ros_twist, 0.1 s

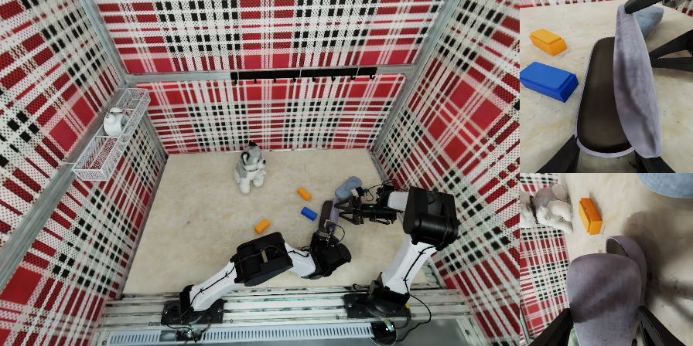R 343 -263 58, 32 84 -44, -15 -41 -90, 59. L 260 -191 12, 86 -30 -42, -32 -95 0, 52. Camera -135 68 881, 65 0 -76, -3 -100 -2

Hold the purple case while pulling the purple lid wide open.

right_twist: {linear: {x: -0.004, y: -0.021, z: -0.010}, angular: {x: 0.36, y: -0.13, z: -0.03}}
right_gripper: {position: 0.053}
left_twist: {linear: {x: 0.000, y: 0.000, z: 0.000}, angular: {x: 0.00, y: 0.00, z: 0.00}}
left_gripper: {position: 0.045}
